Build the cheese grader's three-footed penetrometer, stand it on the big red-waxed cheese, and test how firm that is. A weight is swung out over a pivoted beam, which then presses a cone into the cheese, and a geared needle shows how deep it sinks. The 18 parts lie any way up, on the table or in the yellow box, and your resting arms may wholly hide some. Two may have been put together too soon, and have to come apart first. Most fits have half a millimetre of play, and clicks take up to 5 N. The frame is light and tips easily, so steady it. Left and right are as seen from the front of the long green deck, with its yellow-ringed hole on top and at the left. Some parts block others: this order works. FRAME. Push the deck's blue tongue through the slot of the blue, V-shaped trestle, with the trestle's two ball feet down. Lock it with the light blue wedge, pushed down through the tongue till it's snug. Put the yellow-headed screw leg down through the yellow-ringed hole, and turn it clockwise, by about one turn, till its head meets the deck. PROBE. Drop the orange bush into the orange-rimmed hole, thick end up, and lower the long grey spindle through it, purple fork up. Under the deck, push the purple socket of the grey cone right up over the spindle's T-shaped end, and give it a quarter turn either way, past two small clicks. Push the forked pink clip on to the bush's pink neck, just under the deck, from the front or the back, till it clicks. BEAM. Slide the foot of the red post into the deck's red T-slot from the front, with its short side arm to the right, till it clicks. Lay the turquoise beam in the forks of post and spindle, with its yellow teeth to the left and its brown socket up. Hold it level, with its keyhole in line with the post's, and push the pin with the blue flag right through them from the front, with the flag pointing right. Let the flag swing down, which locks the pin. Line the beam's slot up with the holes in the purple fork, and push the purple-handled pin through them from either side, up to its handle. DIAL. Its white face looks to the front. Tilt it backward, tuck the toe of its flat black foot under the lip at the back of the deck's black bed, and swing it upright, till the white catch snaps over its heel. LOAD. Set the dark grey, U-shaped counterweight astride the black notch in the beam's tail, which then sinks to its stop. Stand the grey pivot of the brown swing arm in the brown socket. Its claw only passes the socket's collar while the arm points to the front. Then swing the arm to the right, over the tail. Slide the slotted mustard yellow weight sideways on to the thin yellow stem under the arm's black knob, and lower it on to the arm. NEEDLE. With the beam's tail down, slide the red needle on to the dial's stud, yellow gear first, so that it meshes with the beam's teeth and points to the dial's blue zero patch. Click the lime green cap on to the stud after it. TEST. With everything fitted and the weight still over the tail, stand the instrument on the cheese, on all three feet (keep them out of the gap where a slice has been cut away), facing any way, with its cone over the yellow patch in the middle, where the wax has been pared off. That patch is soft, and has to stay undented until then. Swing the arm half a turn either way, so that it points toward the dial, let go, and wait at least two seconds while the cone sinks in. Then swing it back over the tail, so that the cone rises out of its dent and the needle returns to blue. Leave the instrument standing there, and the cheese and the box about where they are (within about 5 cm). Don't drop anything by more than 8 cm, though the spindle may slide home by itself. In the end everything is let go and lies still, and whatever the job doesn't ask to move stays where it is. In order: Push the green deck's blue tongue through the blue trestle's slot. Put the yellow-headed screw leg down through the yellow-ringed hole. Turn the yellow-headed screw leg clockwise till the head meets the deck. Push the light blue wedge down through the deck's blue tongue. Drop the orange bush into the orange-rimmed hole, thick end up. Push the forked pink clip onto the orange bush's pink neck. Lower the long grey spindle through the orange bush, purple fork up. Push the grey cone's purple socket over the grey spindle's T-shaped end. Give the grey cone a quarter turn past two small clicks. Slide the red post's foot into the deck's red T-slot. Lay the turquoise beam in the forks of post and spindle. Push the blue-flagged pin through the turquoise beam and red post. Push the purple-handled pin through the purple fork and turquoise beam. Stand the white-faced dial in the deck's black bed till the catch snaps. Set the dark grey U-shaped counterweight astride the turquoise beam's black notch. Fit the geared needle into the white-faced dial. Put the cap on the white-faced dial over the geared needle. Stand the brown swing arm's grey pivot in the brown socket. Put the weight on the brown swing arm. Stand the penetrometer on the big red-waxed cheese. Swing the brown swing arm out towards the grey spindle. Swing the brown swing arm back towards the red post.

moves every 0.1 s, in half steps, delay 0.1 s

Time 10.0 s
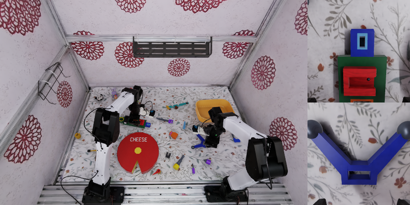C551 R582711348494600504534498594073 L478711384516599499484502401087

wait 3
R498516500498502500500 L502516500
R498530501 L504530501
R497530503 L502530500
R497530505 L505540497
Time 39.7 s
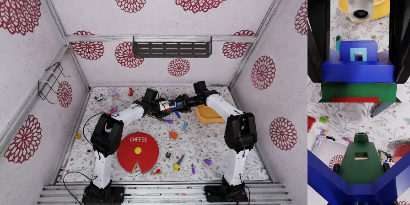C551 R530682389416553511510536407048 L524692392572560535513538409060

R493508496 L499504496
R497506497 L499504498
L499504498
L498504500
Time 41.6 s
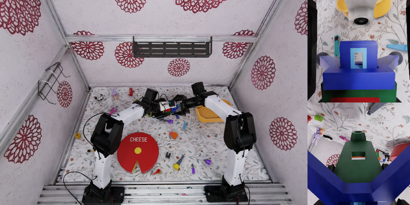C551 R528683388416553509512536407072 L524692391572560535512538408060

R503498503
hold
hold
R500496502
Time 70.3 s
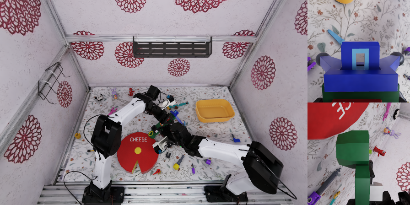C551 R510690356444552565446418519012 L525687369572570496537457418069

L469466499
L461454501
R498496501 L459442501500500498500
R500496500 L459432501
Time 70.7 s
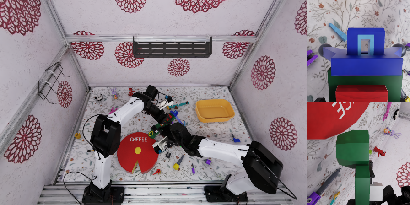C551 R510690356444552564446418519012 L521687369570571494538456419069

R500496500 L458428503
R528484486500504500490 L469442501
R554470469500506500490 L483454494
R597456481500516500490 L494466488
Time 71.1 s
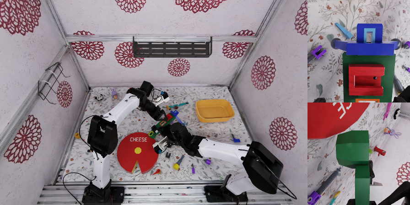C551 R511690356445552565446418519012 L516682371570571496539457418069

R625448500501526502490 L500468490
R633464545500536500490 L500468492501502494500
R633488574495540497490 L501466494501500494500
R596516590491536494490 L501468494501500494500
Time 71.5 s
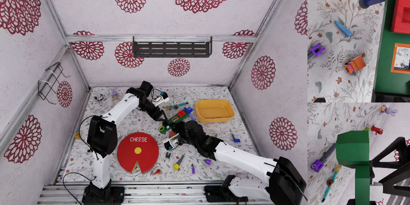C551 R529680359452548574452416523012 L515681370570572495539457419069

R560522596493528496490 L501474496
R511516587496514499490 L487470476498498500500
R484506576501508502490 L473466457494498507500
R480486551507502506490 L468472415491494522500
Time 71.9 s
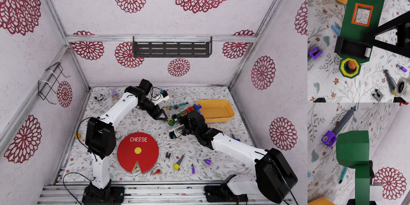C551 R539687373468555577452420537012 L515675368571570496537457418069

R485472531510500509490 L466488379486490536500
R494468517510500509490 L476528355484482550500
R497470514508500508490 L491560344486478560500
R497474512507500506490 L500590356492470562500
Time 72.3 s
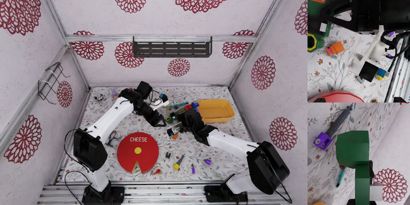C551 R537688376468554577453420537012 L512668349563578496543461419069

R497476512507500506490 L504602378502462560500
R498476510505500505490 L513612398514454553500
R497482505505500505490 L524612415527450543500
R498488501 L538616435536448531500
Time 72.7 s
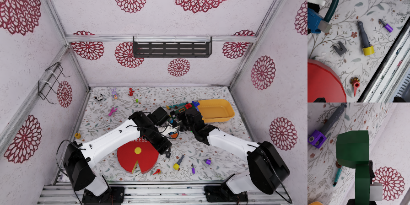C551 R537686378467552579454418535012 L515681321539592498557474422069

R498494500 L549618450541448520500
L559618477541450509500
L566620497541454501500
L562612523533462499500
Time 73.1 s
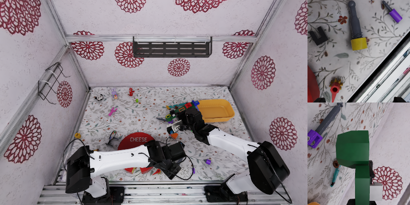C551 R537685378467551579455418534012 L522697306528595515568491427069

L553598537527468498500
L534562539521476497500
L518538531517484498500
L503526523514488501500
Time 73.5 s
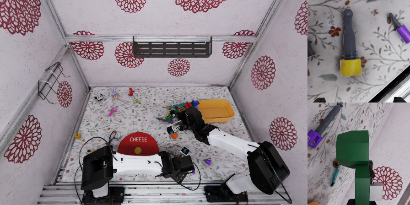C551 R537685378466551579455418534012 L530708307527593526575496435069

L494526519511490505500
L490530516511492507500
L488530516510492509500
L489528514508494508500
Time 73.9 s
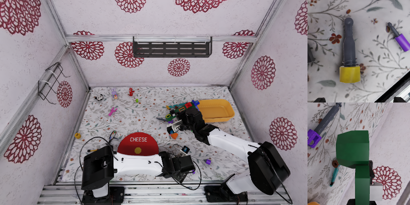C551 R537684378466551579455417534012 L531708309529591529577496436069

L490522508504496507500
L495510503
hold
hold
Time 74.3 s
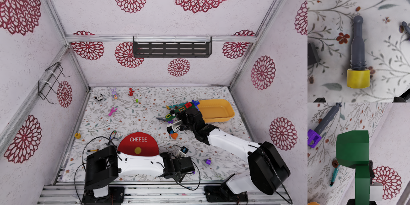C551 R537684378466551579455417534012 L530711310525591532579500438069

hold
hold
hold
L503516505500500500485
L506528510500498500485
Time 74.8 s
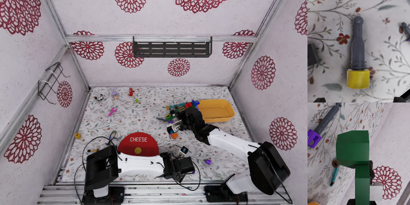C551 R537684378466551579455417534012 L530711310525591532579500438065

L504528509500498500492
L506526512
L509520512
L509516512
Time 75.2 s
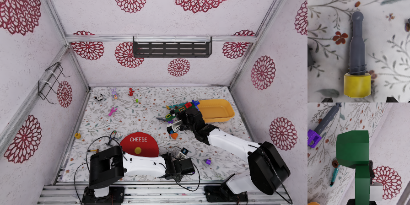C551 R537684378466551579455417534012 L531716310524592532579501438054

L507518514
L505516513
L505516515
L503512513
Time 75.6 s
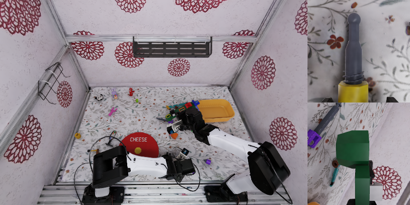C551 R537684378466551579455417534012 L532719311525591532579500439054

L503512515
L503514515
L503512513
L500508510
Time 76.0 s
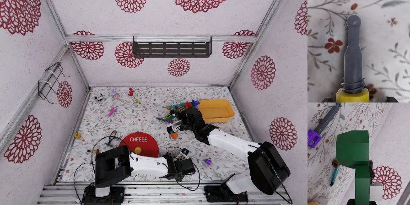C551 R537684378466551579455417534012 L533721312525591533579500439054

L500504508
L498500508
L498500508
L496502507
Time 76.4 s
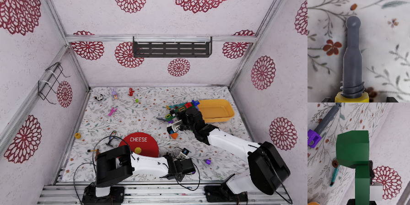C551 R537684378466551579455417534012 L533721312525591533579500439054

L497502505
hold
hold
hold
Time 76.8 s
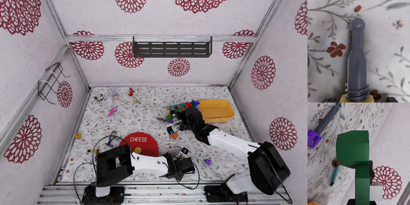C551 R537684378466551579455417534012 L533722313525591533579501439054

L500500498499502498463
L500500498499502498463
L500498498498500500480
L500498498498500500489
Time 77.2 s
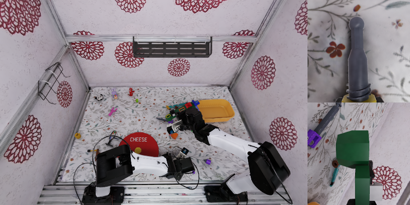C551 R537684378466551579455417534012 L533722313525591533579501438029

L500498498498500500489
L500498498498500500489
L500486500
R498500500 L500474500
L500462500
L500450498
L477434484499496498490
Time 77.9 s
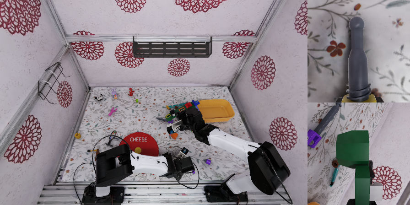C551 R537684378466551579455417534012 L532721313524592531579500438029

L459418474496490493490
L427396471486478489490
L400392473476464488490
L381394493460448489490
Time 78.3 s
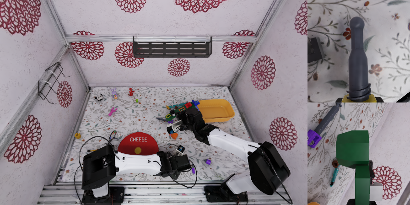C551 R537684378466551579455417534012 L526710310526592528581495442029

L371398515449434488490
L373408534441426488490
L385408535436426485490
L407406540435428479490
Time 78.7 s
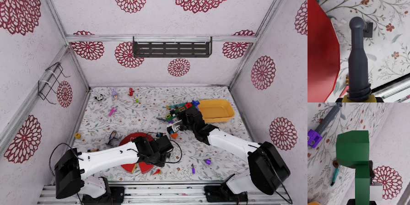C551 R537684378467551579455418534012 L506695316526595516595478477029

L417406540436430475490
L426410544435430471490
L436414545435432469490
L447424553434434466490
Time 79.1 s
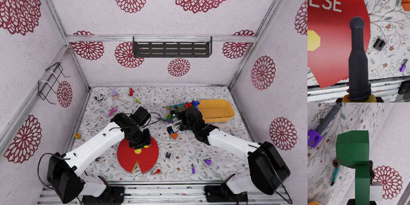C551 R537684378467551579455418534012 L491681330536593502590465526029

L454428557432434464490
L462430565433434462490
L467428570434434458490
L478430579437432455490
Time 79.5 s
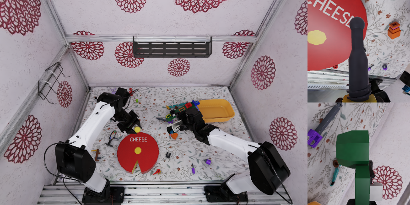C551 R537684378467551579455418534012 L481672346552585494565465568029

L485432583438430451490
L500440598438432449490
L511446613436434446490
R478520505506500508490 L530464618444446450490
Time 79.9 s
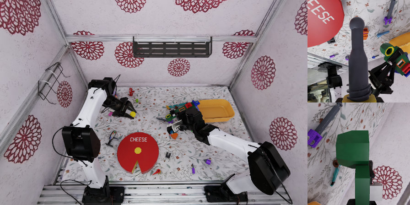C551 R537684378467551579455418534012 L476665365571570497528475593029

R457544510513502515490 L544478613449456455490
R416558516522506528490 L555490591461468464490
R390568515530508538490 L558494579472476471490
R370542519540514548490 L545502545482486479490
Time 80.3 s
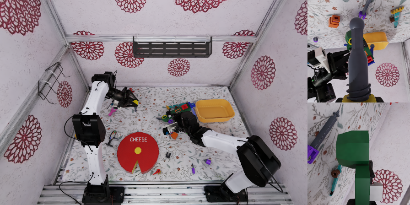C551 R529692379465546581460414531012 L479667384582557502503493600029

R367508527552520559490 L536508523489494485490
R378468531555526562490 L523504505493498488490
R385436535557528565490 L519500498492500490490
R415408530550528557490 L518492494494500492490
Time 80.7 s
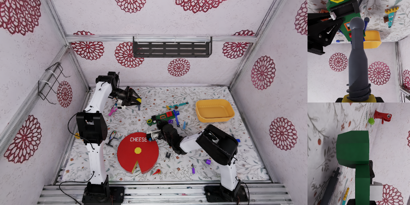C551 R506706381463527589476405519012 L482670389584553504498496600029

R444408520541528546490 L516488493494500492490
R481434510526522531490 L516488491494502492490
R501466504514516518490 L517488490494502492490
R512496501506510508490 L514490491496502493490
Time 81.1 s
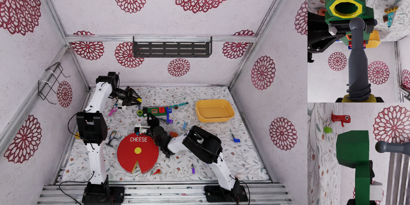C551 R495693385469502595498400502012 L482670389585552504498497600029

R509510498501504502490 L512492493495502495490
R503512497 L505494495
R501510496 L501498496
R499512496
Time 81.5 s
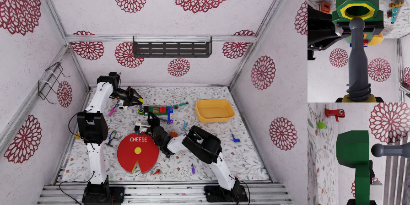C551 R496692385473500596500400500012 L484668388587550502498499600029

R499510496
R501508496
R501506496
R501504496
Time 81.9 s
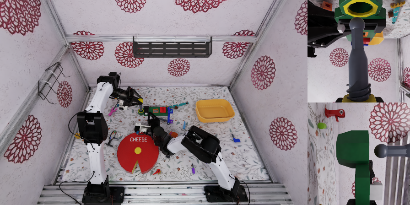C551 R496693385472499596501400499012 L484668388587550501499500600029

R499506496
R499504498
hold
hold
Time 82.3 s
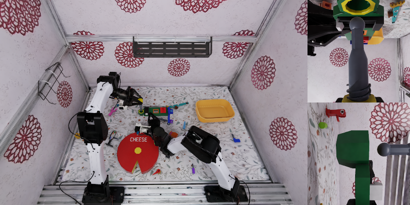C551 R496693385472500596500400500012 L484668388587550502499499600029

L500510502501500502490
L499516504
L499530504
L500544502
L500552500
L500548502
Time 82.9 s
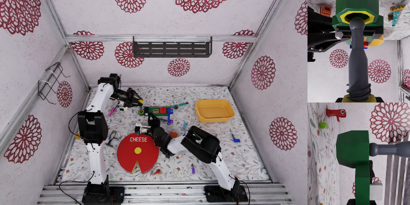C551 R496693385472500596500400500012 L484673388587550501499501600029

L499538504508500502490
L500532502508500502490
L500524502508500502490
L500510502508498502490
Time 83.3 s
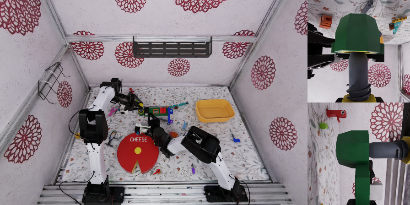C551 R496693385472500596500400500012 L484680388587550500499502600029

L498508500508500502490
L498508500508500502490
L498508500508500502490
L498512500508500502490
